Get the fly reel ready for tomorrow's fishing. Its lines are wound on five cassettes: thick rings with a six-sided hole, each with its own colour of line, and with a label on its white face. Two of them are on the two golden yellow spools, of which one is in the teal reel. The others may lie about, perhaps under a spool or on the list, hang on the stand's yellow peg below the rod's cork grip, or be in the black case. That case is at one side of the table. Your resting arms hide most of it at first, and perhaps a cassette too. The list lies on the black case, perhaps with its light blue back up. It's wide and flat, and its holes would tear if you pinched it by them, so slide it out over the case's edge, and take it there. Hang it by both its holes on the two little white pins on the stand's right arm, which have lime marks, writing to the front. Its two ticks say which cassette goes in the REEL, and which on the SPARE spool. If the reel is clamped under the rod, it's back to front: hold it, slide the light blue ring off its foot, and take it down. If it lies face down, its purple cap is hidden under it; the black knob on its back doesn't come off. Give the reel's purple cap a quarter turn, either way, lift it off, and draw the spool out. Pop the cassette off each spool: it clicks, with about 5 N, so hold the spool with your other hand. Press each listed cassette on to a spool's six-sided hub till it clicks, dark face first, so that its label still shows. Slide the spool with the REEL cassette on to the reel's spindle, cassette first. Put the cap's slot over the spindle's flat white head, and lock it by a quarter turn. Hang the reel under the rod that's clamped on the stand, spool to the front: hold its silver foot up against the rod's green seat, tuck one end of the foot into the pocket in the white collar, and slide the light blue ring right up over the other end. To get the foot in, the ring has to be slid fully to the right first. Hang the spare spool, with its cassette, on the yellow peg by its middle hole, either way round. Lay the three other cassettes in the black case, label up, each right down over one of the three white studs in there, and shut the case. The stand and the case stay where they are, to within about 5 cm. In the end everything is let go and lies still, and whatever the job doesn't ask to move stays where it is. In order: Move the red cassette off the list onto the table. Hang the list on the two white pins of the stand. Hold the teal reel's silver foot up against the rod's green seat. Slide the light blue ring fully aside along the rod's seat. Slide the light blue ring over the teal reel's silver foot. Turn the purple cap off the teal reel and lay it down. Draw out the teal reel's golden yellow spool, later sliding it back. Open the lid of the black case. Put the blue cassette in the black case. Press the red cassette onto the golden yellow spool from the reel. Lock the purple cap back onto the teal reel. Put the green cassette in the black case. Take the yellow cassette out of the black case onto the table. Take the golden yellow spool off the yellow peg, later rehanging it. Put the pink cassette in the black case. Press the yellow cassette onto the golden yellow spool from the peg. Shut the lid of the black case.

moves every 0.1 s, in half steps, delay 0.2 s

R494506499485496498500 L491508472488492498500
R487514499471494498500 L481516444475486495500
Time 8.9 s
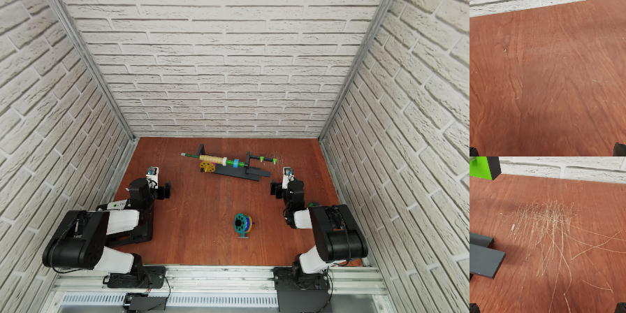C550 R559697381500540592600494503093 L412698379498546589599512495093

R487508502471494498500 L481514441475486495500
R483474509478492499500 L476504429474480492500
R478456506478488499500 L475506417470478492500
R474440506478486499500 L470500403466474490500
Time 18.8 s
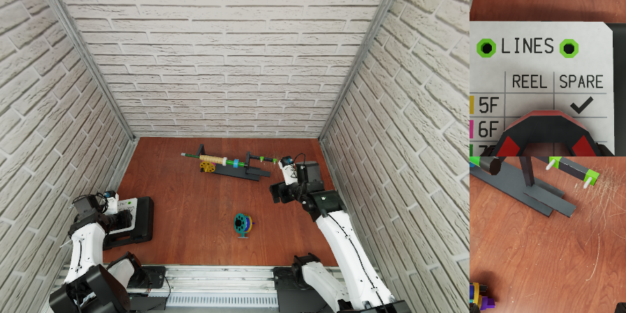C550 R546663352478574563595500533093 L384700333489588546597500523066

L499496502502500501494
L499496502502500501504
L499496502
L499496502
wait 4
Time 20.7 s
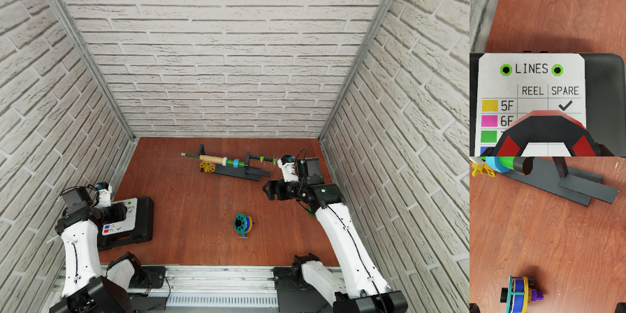C550 R538662350457575550590534528093 L386685335491585551598497522066

R468472487479504537500 L591472505515512465500
R468470487479504541500 L595470507516512463500
R472472489481504538500 L586476507512512466500
R470472488478504538500 L586474507513512464500
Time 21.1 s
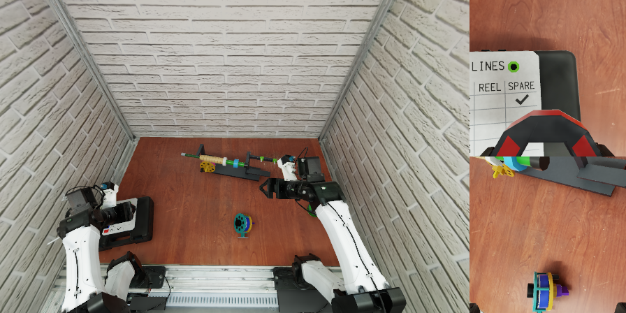C550 R534661348446572544584549522093 L399681336506582557598483514066

R468472487477502540500 L587474508513510464500
R472472489479502537500 L581478507512510466500
R472472489480504539500 L585476509515510465500
R469470490479504541500 L583478512515510465500
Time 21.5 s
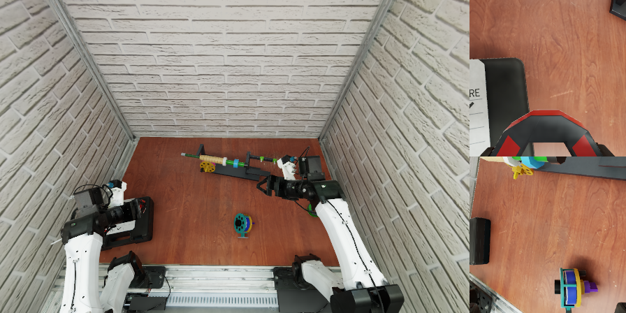C550 R531659347436566539576564514093 L412676337521574563595469505066

R471474490481502538500 L578484512513510468500
R471478490478502538500 L577482514514508467500
R471478490477502540500 L577476518517508466500
R474480492479504537500 L572478520516506468500
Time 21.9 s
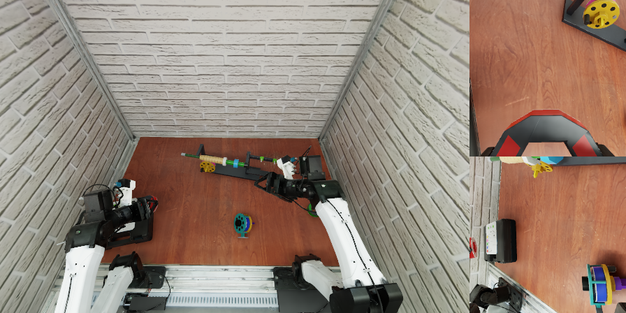C550 R526657346427559535565576507093 L424671338536564568590456495066

R474478492478504538500 L571474521518506469500
R473474491480504539500 L572470522520504468500
R474472490483502539500 L568470522521504471500
R474468490485502540500 L567464524522504469500
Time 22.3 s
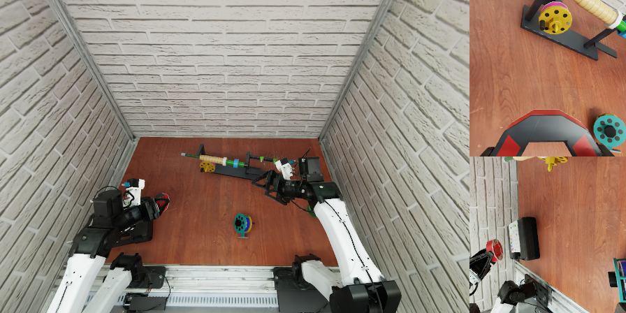C550 R523656345420550532552585496093 L437668338551552569581443483066

R473464491484502541500 L568458527523502467500
R473464491486500538500 L566458526524504470500
R471462490485500540500 L570456523525504468500
R471460490485500540500 L570456526526504466500
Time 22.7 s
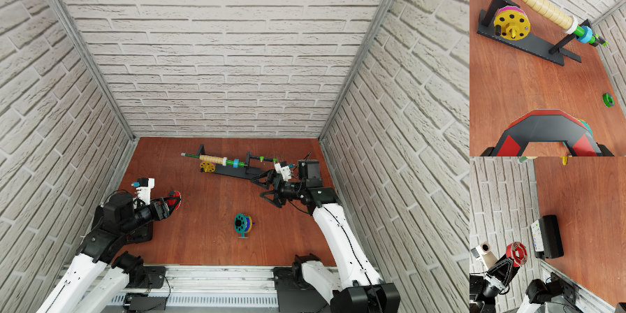C550 R520655344413539531537592487093 L450663338563538567569434472066

R474462490486500538500 L568458522525504468500
R474458490486500538500 L570454523526504466500
R474456490486500541500 L572446522528506463500
R475458491488500537500 L565446518527506465500
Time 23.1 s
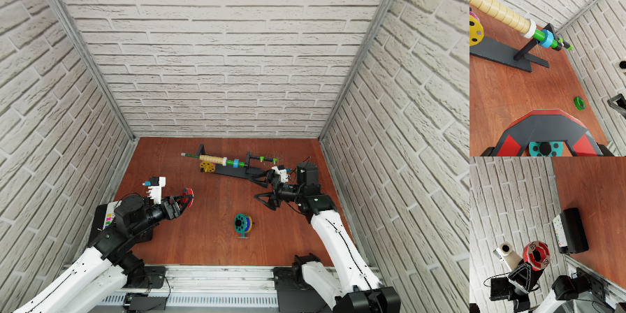C550 R516653343409527530521595478093 L461660340572524565558427463066

R474468485487498536500 L567448515527506465500
R473478483486498533500 L572448511528508463500
R478484483487496527500 L563450506527506465500
R487480490494498519500 L562452508527506465500
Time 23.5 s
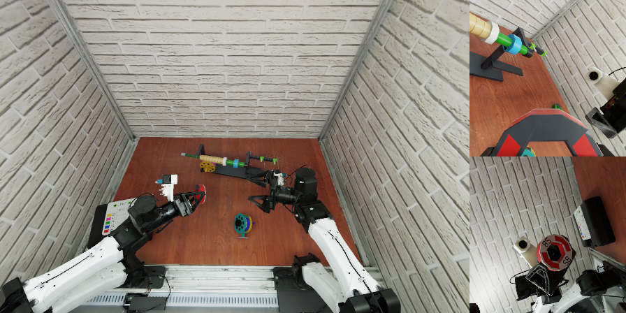C550 R512652341405515529506595468093 L474657341578510561546424454066

R497470501502502513500 L558450507527506465500
R499474502505502507500 L558452507524506465500
R500482500 L536456502520504472500
R501488498 L527446501520502472500
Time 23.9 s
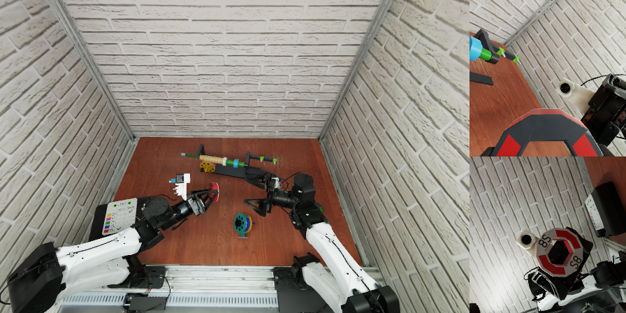C550 R510651340404509528499593465093 L486657343582498557535422447066

R501490498 L524440502521502475500
R501492498 L529452502517502478500
L529464502514502483500
L522468501512502484500
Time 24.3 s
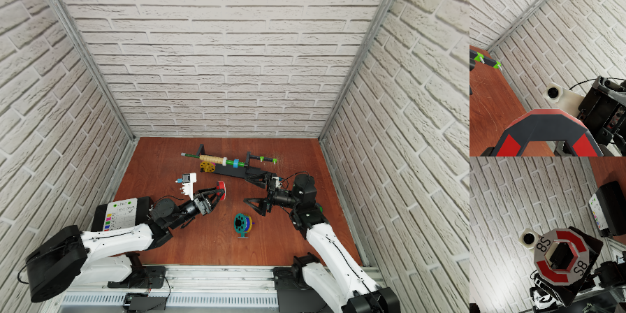C550 R510650340404508528498594466093 L491653343583488554527423442066

L517470503512502484500
L515472502511502485500
L518474501510502487500
L519476499510502487500
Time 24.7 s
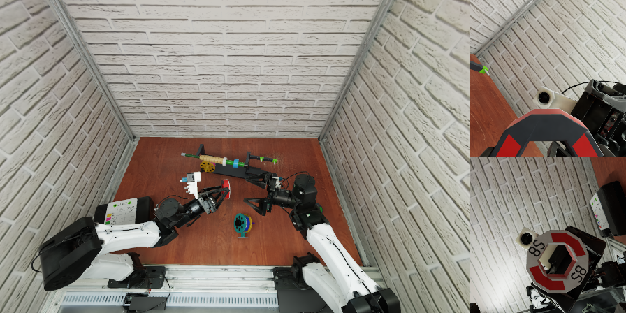C550 R510650340404508528498594466093 L494652344583483553522423440066

L514478499509502489500
L507484499507500492500
L500486500506498494500
L500486500506498494500
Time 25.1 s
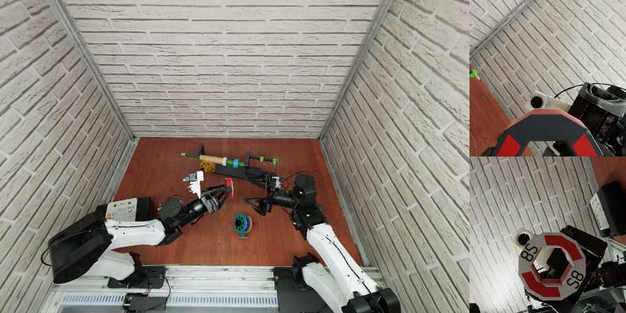C550 R510650340404508528498594466093 L497651344583479551519424438066

L500488500505498496500
L503490499505500496500
L503492499
L502496501
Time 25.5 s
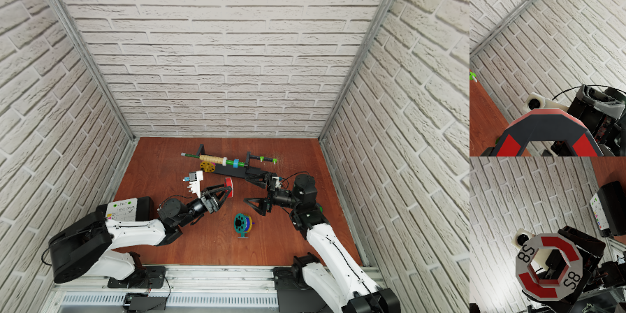C550 R510650340404508528498594466093 L497649343583477551518424437066

hold
hold
hold
hold
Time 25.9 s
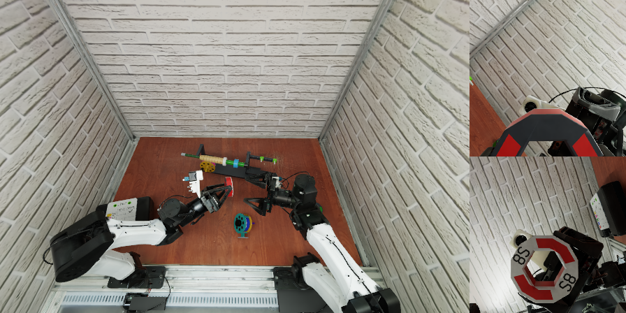C550 R510650340404508528498594466093 L497649344583476551517424437066

R491500508501504498500
R481498517503508499500
R466496520503508499500
R458492525503508499500
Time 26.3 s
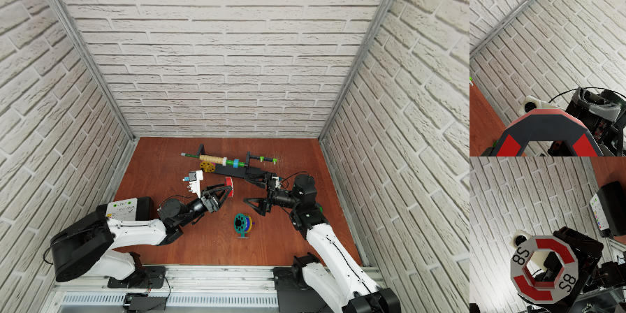C550 R509650339404508528498594466093 L497649344583476551517424437066

R468490523503508499500
R473482524503506502500
R476474523505506503500
R476474518505502503500
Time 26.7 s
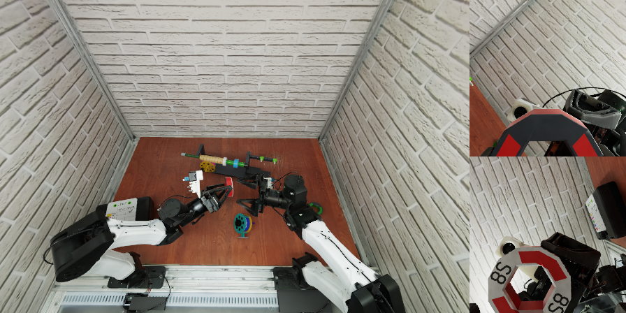C550 R503652341405511529500594465093 L497649344583476551517425436066

R477474517505502503500
R479476516504502505500
R480478514504502505500
R481480513504500505500
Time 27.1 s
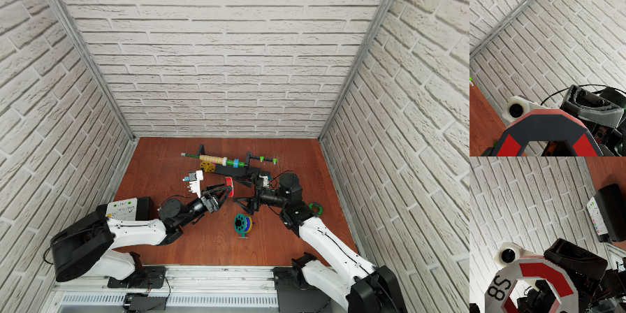C550 R499652342405511529501594465093 L497649344583476551517425436066

R481480513504500505500
R482480511
R485478510
R492476509504500505500
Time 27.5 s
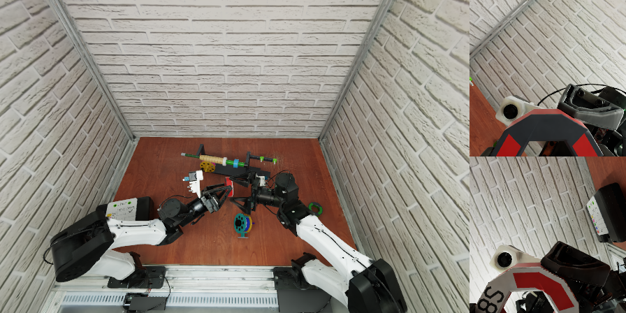C550 R497653342405512528501593464093 L497649344583476551517425436066

R494476510
R496476511
R497478510
R497480510
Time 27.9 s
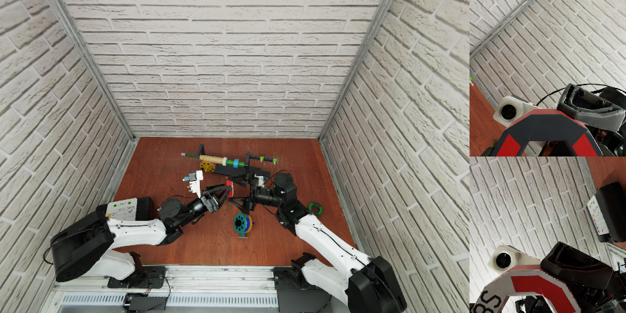C550 R496652342405511528501594465093 L497649344583476551517425436066

R498482508
R499488506
R501494503
hold
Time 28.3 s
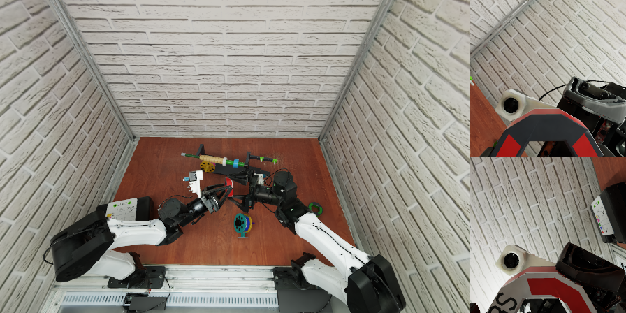C550 R495650343404509528499594466093 L497649344583476551517425437066

hold
R500502500501502498494
R500502500501502498494
R500502500501500498488
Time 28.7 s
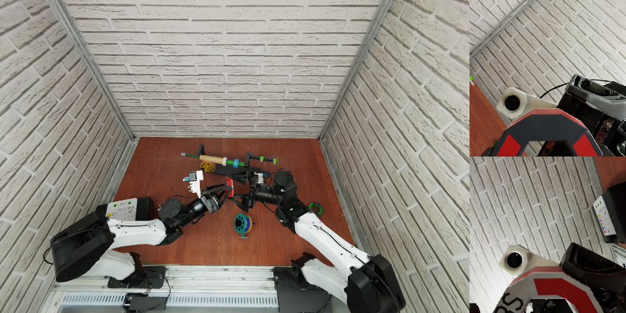C550 R495650343404509528499594466091 L497649344583476551517425437066

R500502500500500500488
R501502498500500500488
R501502498500500500488
R501502498500500500488
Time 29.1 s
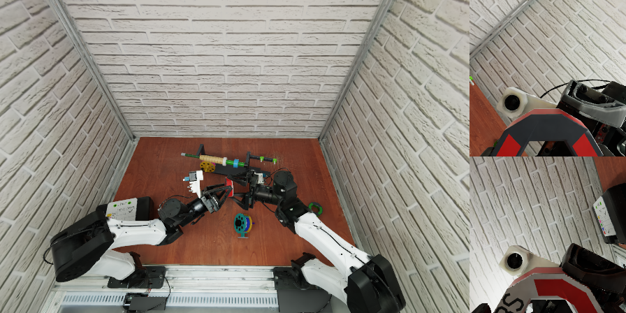C550 R495650343405509528499594466075 L497649344583476551517425437066

R501502498500500500488
R500502500500500500488
R500502500500500500494
R501500498500500500494
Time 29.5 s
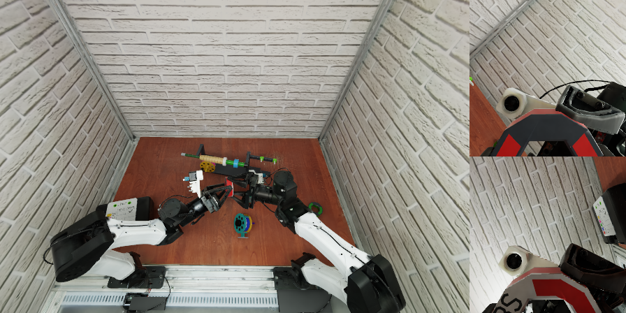C550 R496650343405509528499594466066 L497649344583476551517425437066

R501502498500500500494
R500502500500500500504
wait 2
L500502500500500500528
L500502500500500500528
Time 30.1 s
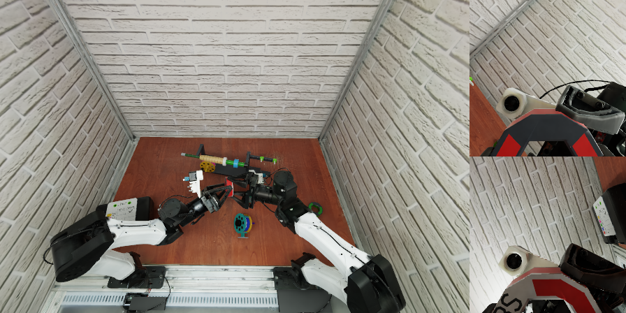C550 R496650343405509528499594466066 L497649344583476551517425437066

L500500500500500500518
hold
hold
hold
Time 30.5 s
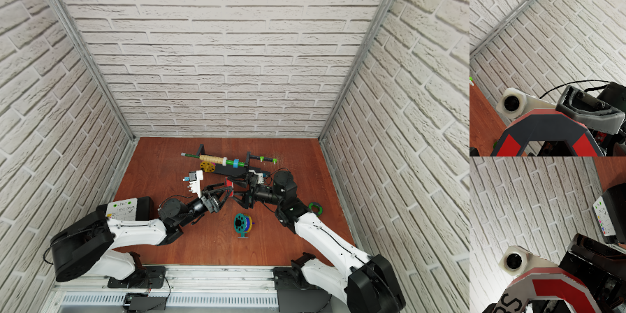C550 R496650343405509528499594466066 L497649344583476551517425437092

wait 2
L490504494
L480508486
L460520477500498504500
L442528469500498509500
L430520490504490521500
L427520519508484534500
L429522540508478543500
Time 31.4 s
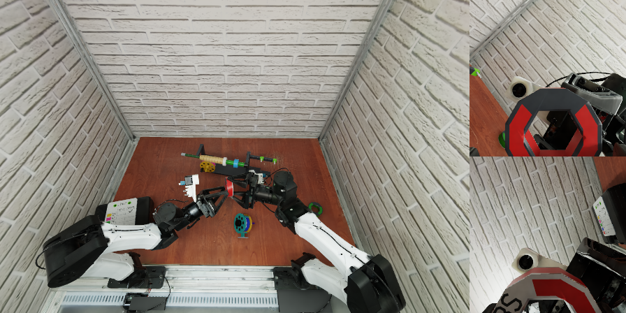C550 R496650343405509528499594466066 L490651340583478552520425437092

L434538543505478553500
L437544543500480557500
L435536542498482556500
L433530542499484555500
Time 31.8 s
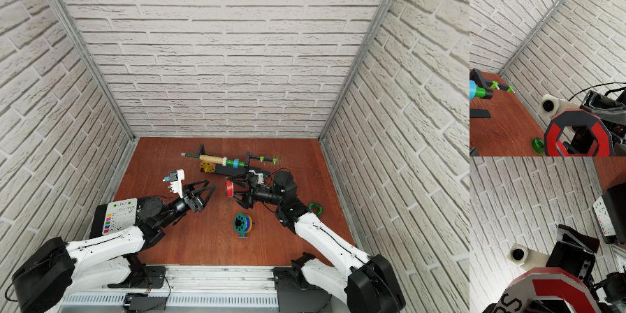C550 R496650343405509528499594466066 L477650348577489563542435437092

L431534541496486555500
L429538540495486554500
L428538538493486553500
L452530519494494540500
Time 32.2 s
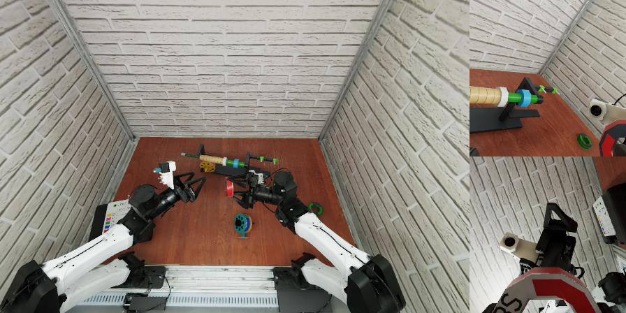C550 R496650343405509528499594466066 L465651357569506572564449443092

L451526518494494540500
L443524520494494540500
L450516520496494532500
L443516520494494536500
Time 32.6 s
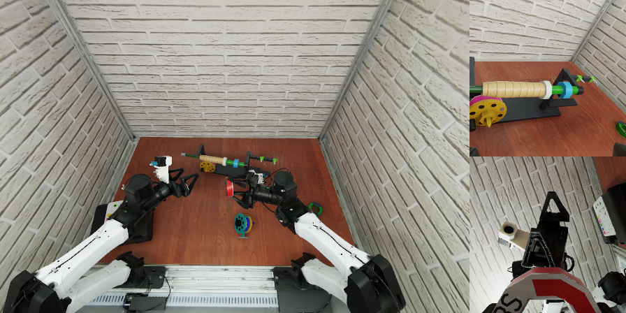C550 R496650343405509528499594466066 L456654363561520577577462449092

L439526518490496538500
L443522516489496533500
L438520509486496533500
L434522499483500534500
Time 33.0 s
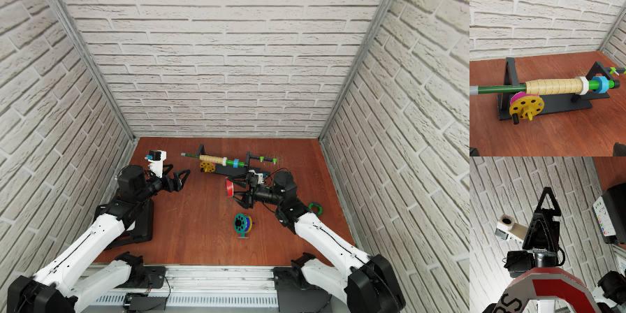C550 R496650343405509528499594466066 L445655368551531580586474455092

L434520499484500532500
L427520491482500531500
L427522482478502531500
L425520478477502528500
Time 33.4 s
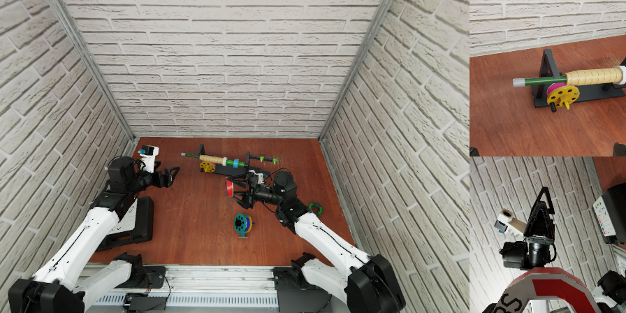C550 R496650343405509528499594466066 L434656370542543580590486460092

L425514469476502526500
L428512461476504523500
L428510457475504520500
L431506452476506518500
